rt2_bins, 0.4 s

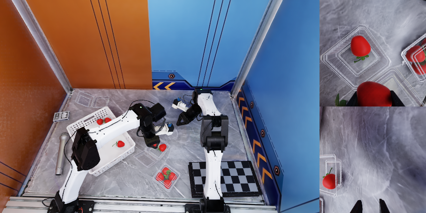R 432 -193 79, -11 58 -81, 72 -51 -47, 22. L 280 -59 116, -9 -21 -97, -93 -32 15, 37. Camera -141 -108 920, 64 3 -77, 3 -100 -1

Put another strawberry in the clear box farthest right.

0 128 128 128 128 128 128 196 126 127 96 134 132 129 183
